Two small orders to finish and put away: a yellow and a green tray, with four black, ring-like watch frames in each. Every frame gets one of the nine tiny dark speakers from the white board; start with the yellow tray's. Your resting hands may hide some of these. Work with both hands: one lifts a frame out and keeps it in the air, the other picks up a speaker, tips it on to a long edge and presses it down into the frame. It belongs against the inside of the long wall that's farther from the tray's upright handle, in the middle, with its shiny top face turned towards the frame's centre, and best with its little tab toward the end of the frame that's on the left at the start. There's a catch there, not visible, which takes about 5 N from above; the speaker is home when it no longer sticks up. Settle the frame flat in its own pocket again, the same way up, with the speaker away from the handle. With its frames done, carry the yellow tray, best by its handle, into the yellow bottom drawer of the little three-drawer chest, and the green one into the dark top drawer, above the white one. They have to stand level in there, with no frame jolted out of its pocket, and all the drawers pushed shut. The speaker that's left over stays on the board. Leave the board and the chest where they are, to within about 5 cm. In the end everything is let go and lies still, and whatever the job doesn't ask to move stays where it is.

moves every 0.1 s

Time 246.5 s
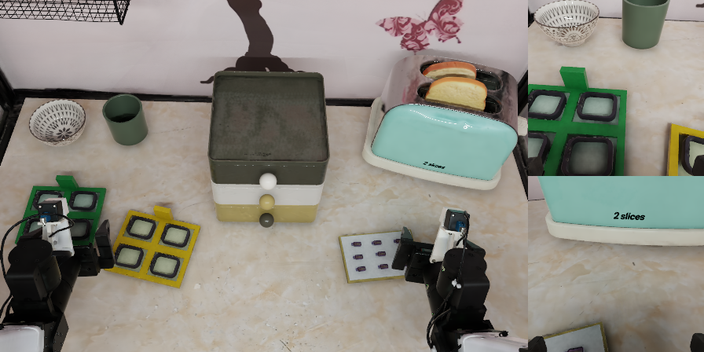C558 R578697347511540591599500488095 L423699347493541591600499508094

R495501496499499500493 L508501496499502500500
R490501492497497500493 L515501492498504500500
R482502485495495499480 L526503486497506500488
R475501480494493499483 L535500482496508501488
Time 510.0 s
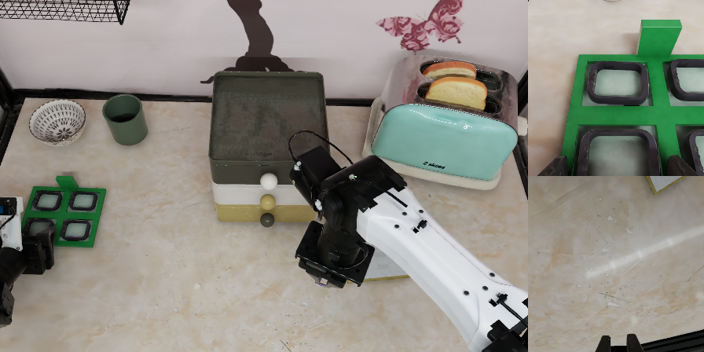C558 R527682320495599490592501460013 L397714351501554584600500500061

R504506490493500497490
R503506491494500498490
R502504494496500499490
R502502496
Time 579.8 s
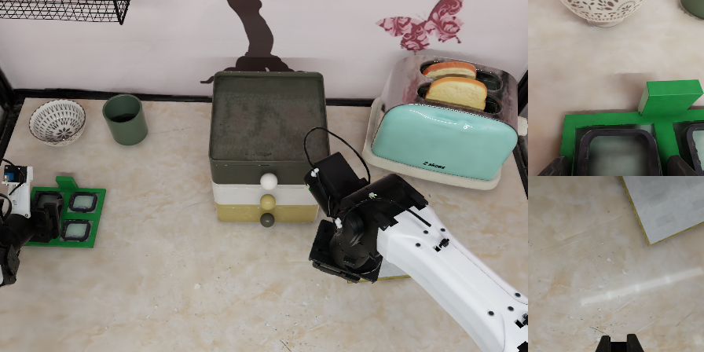C558 R532683325497600508595505470013 L397714366505556583600499495061

R492501476482506500490
R492502479485505500490
R495502480486504500490
R496502482487504500490
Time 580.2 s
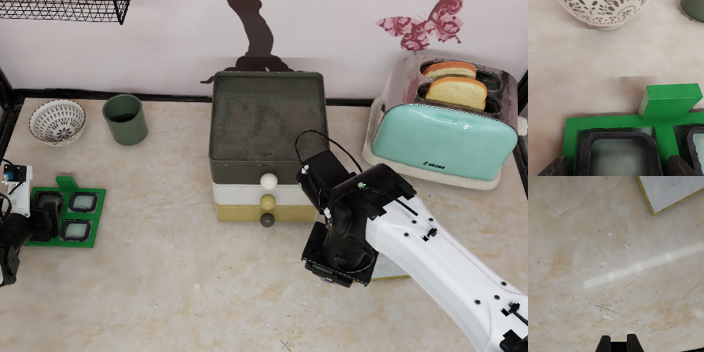C558 R529683321495600497594503465013 L397713367504555583600500495061

R496502484488503500490 L501502498
R496502484489503500490 L501503498
R496502484489503499490 L501503498
R498502487491502499490 L501503498
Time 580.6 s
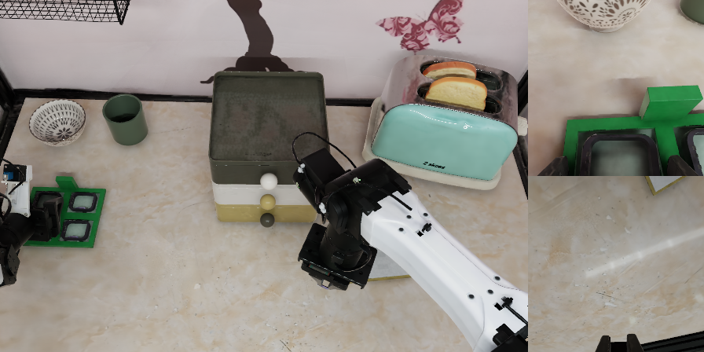C558 R527682319494599490593502462013 L396713367504554584600500495061

R500503490493501498490 L501503498
R502504492495500498490 L501502498
R502504493496500498490 L500502499
R502504494496500498490
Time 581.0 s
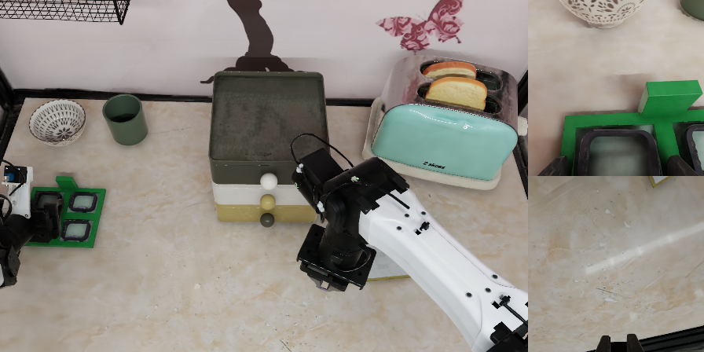C558 R527682318493599488592501461013 L397714366504555583600499495061

R502504494496500498490
R502504495496500498490
R501502497
hold
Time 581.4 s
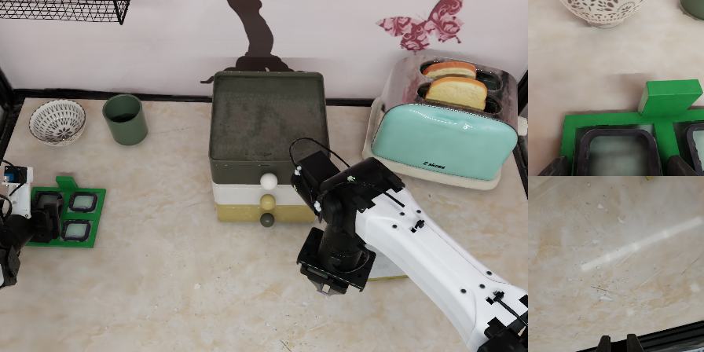C558 R528683317495599485592498461013 L397714366504555583600499495061

hold
hold
hold
hold
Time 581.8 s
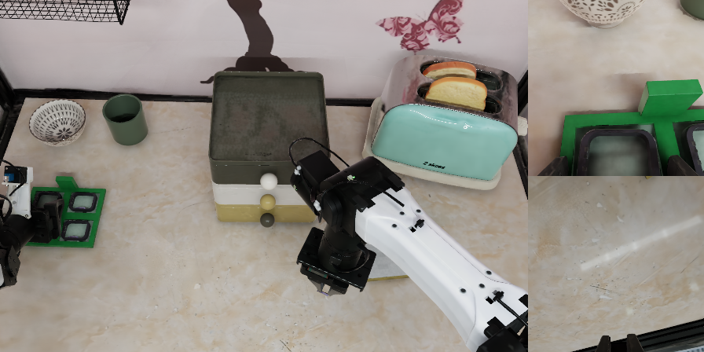C558 R528683317495599484592498461013 L397714366504555583600499495061

L500500500500500500490
L500500500500500500490
L500500500500500500482
L500500500500500500487
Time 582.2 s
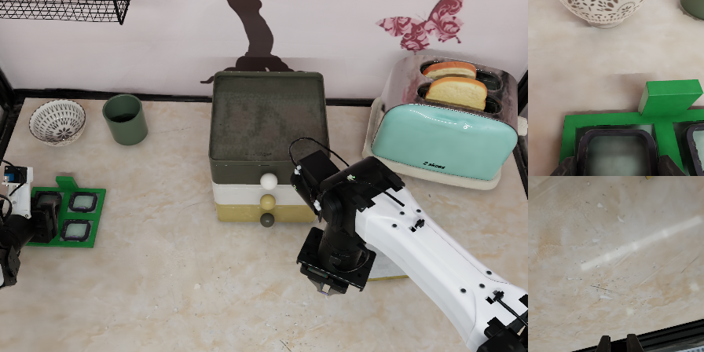C558 R528683317495599484592498461013 L397714366504555583600499495049

L500500500500500500485
L500500500500500500485
L500496500500500500485
L500492500
L500480497
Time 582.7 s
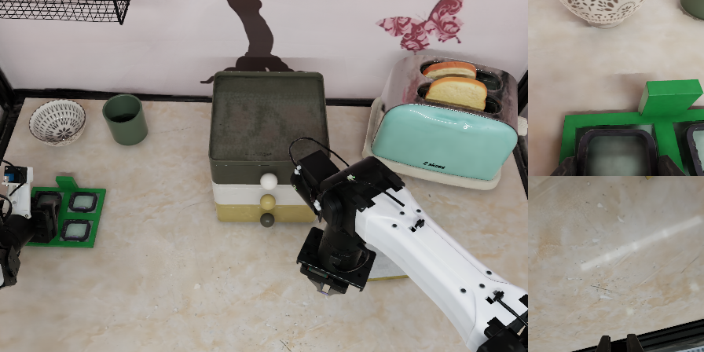C558 R528683317495599484592498461013 L397714366504555583600499495049

L500469493
L507461488501501500490
L514456486503501500490
L528467483505503500490
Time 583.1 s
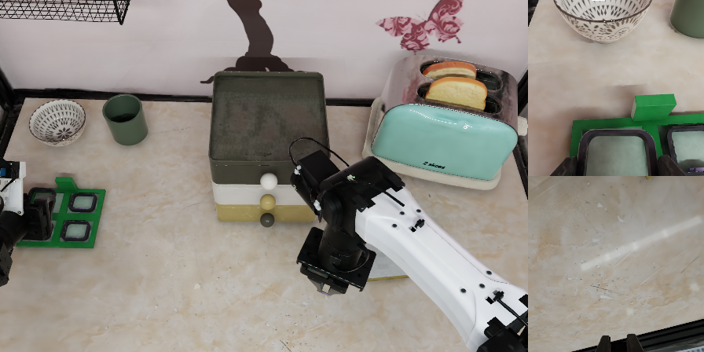C558 R528683317495599484592498461013 L398705363504554584600500495049

L539481481504504499490
L541490483504504498490
L540488487506503499490
L536481490509502500490
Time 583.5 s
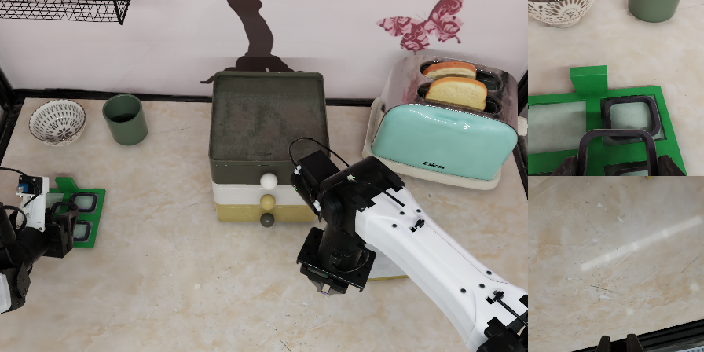C558 R528683317495599484592498461013 L411706356510556582599496490049

L537477491511502501490
R498501501 L538476491512502500490
R495501502 L538477491512501500490
R493502502 L537477491512501500490
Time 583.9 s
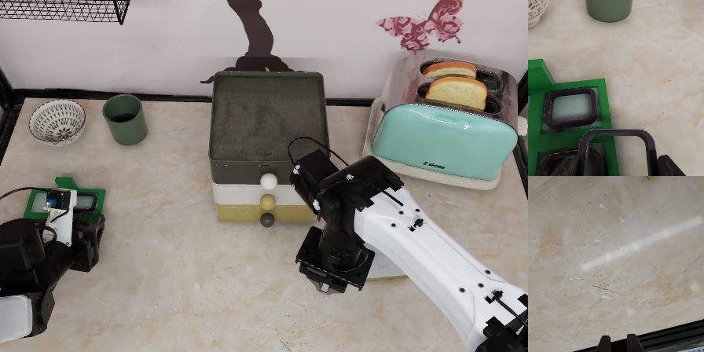C558 R527683318495599485592499461013 L425706351515552584599497484049

R493502502 L537477491512500500490
R493502502 L536477491513500499490
R493502503 L536477491513500499490
R493502503 L536478491513500498490
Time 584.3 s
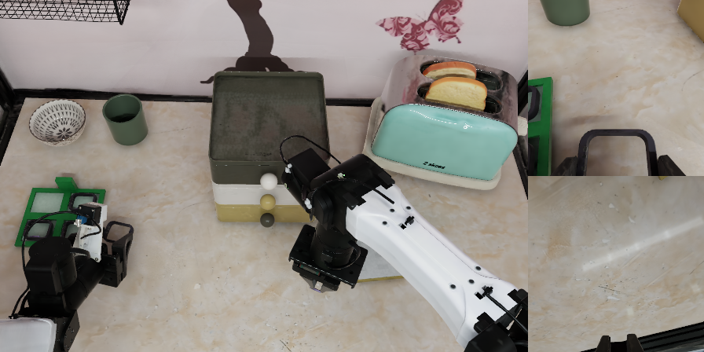C558 R524683318495599485592499462013 L440705345520548586598497479049

R493503502500500501490 L536476491513499498490
R493502502 L535476491513499498490
R493502502 L535476491513499497490
R491502504 L534477491512498497490
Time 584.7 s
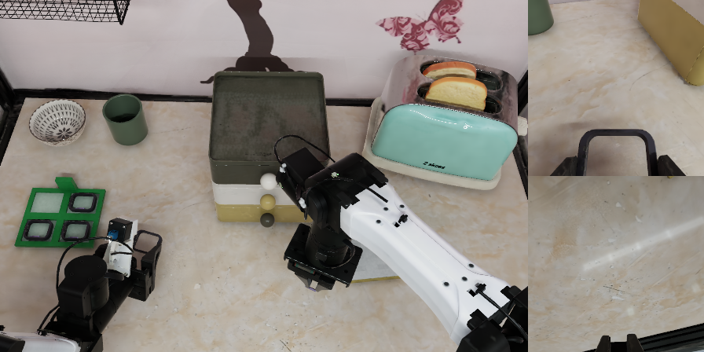C558 R523684319495599485592499462013 L454704340525542587596498473049

R491503503 L534478490512498497490
R491503503 L534481489511498497490
R491503503 L533484489510498496490
R491503504 L532487488509498496490
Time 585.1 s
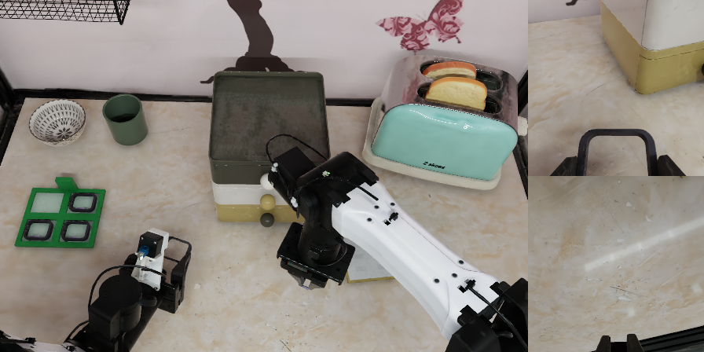C558 R520684320495599485592499462013 L468702336530535589595499469049

R491503504 L532488488509497496490
R491504503 L533488488509497496490
R492504503 L533487488509497496490
R492504502 L534485490509497496490
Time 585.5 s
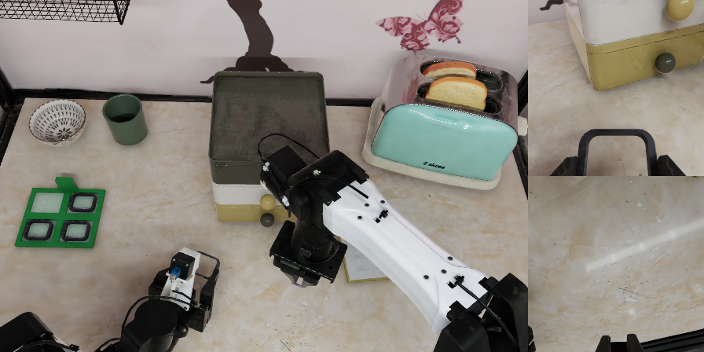C558 R517685321495599485592499462013 L481703329533532589594501465049

R492504502 L536481492510498495490
R492504502 L536481493510498494490
R492505502 L536484491509498494490
R492505502 L536485490509498494490
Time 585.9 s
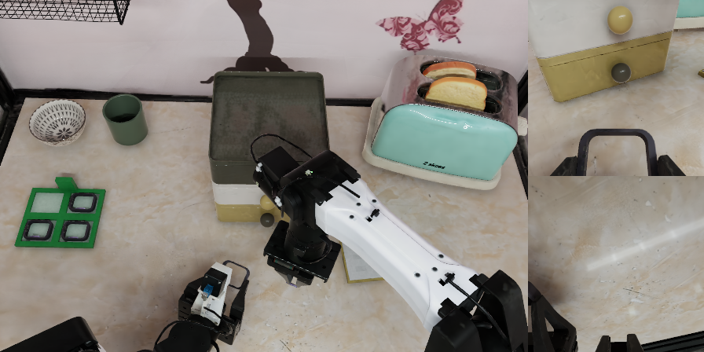C558 R515686321495599485592499462013 L494702325537526589592502461049

R493505502 L535485491508498494490
R494504502 L522485496507497495490
R494504502 L517486497506497495490
R494504502 L516487497505497496490
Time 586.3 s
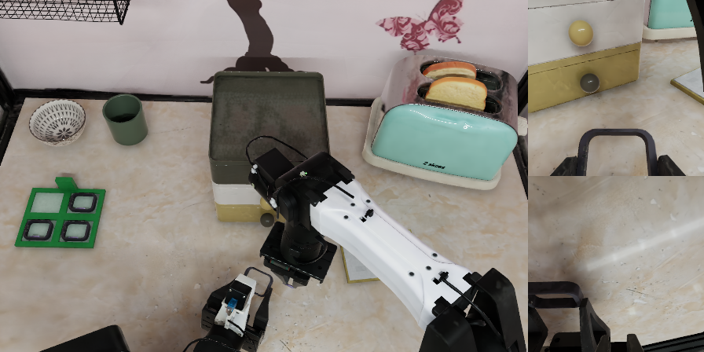C558 R514687321495599484592499462013 L503700322539521590592502460049

R493505502 L518489495505498496490
R494505502 L519489494504499496490
R495504502 L514491496504498497490
R495503502 L510491498504498497490
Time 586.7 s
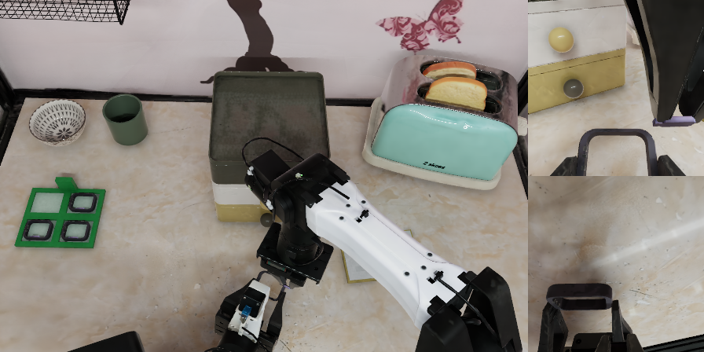C558 R513688321495599484592499462013 L508700320540518590591502459049

R495504502 L509492498503498498490
R493505502 L508492498503498498490
R493506502 L509491498503499498490
R492506502 L510493497503499498490
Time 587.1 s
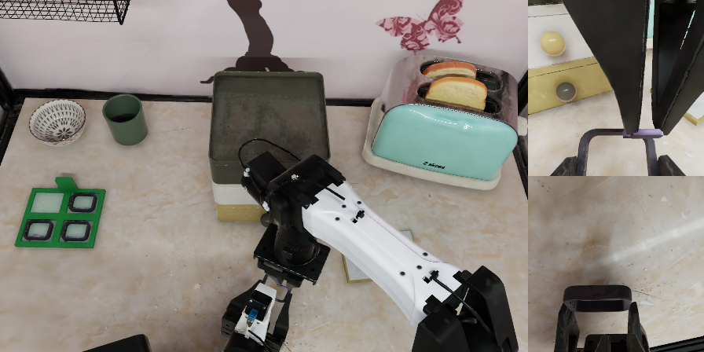C558 R512689321495599484592499462013 L511699319540517590591501459049

R494505502 L507494498503499499490
R495503502 L505493499503499499490
R497502502 L503492500502499498490
R498502502 L502492500502498498490
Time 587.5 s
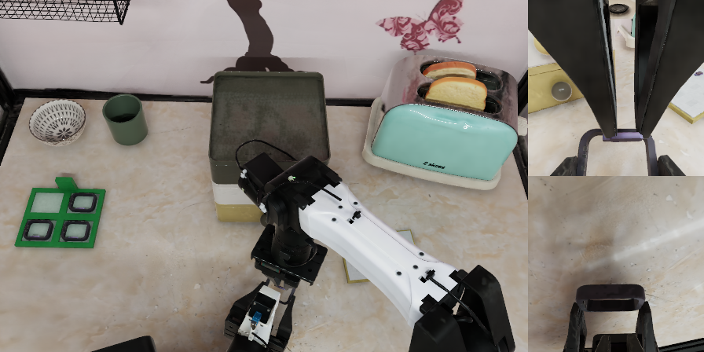C558 R511689321495599484592499462013 L512700319540516590591502459049

R498502502 L502492500502498498490
R498502502 L502492500502498498490
R498502501 L502493500
R499502501 L501495501
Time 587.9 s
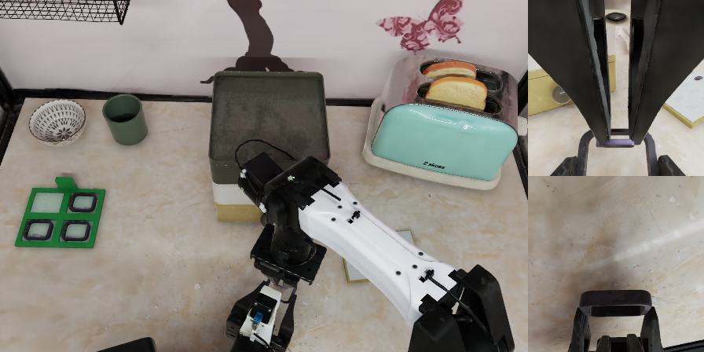C558 R511689321494599485592499462013 L512699319539515591592501460049

L500496501
L500497500
L500498500
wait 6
R500504497
R499507495
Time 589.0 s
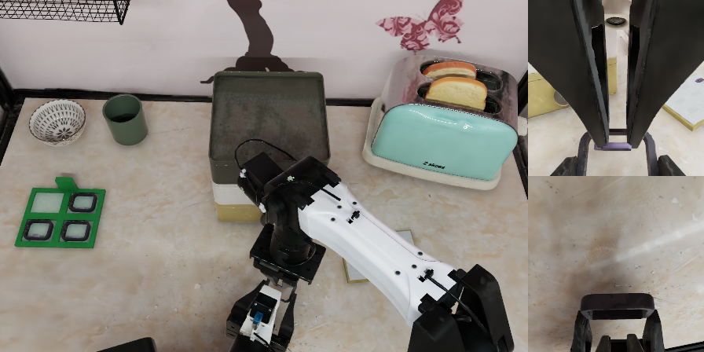C558 R510690322494599485592500462013 L512698319539514591592501461049

R500508494
R500508494
R500506496
R500504497
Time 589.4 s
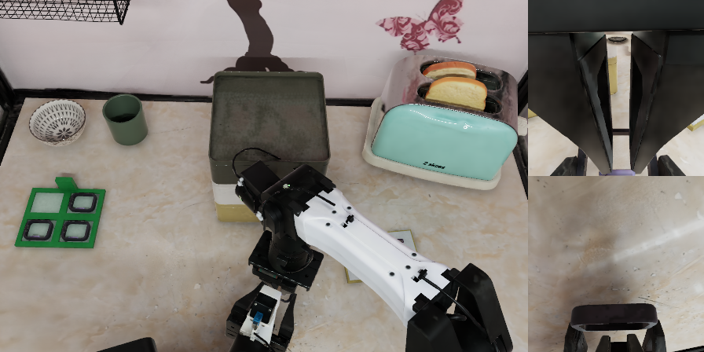C558 R510693320495599484592498462013 L512698319539514591592501461049

R500504498
R500504499
R500502499
hold
